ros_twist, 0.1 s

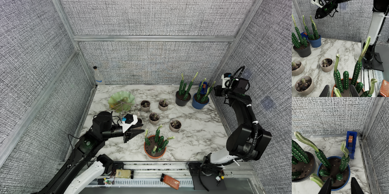R 448 -428 271, 84 -2 -54, -4 -100 -3, 28. L 127 90 322, 22 -95 -23, -97 -23 -1, 28. Camera -134 70 876, 64 0 -77, 0 -100 1

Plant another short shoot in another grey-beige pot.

right_twist: {linear: {x: 0.003, y: 0.001, z: 0.003}, angular: {x: -0.03, y: -0.01, z: 0.00}}
right_gripper: {position: 0.028}
left_twist: {linear: {x: 0.000, y: 0.000, z: 0.000}, angular: {x: 0.00, y: 0.00, z: 0.00}}
left_gripper: {position: 0.028}
